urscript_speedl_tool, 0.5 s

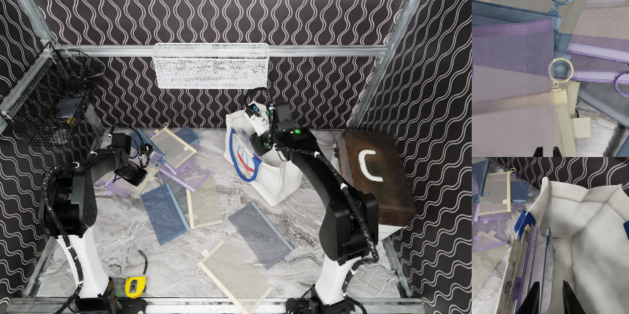R 69 649 603, -36 68 64, 80 -12 58, 24. L -371 852 584, 4 94 33, 85 14 -51, 12. Camera 885, 0 78 63, 100 0 0

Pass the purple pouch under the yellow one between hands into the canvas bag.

speedl(in_tool([0.014, -0.002, -0.080, 0.04, 0.14, 0.01]), a=5) # right
rq_move(186) # right
speedl(in_tool([0.018, 0.023, -0.122, -0.01, 0.03, 0.00]), a=5) # left
rq_move(255) # left
